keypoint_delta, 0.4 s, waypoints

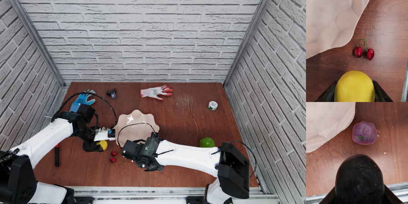R 5 758 275, 6 95 29, 99 -1 -16, 50. L -239 760 355, 33 94 3, 8 0 -100, 51. Camera 870, 1 77 63, 100 -1 0

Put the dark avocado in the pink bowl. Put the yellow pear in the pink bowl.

R483500630490501472451501523 L500500500500499518503499482
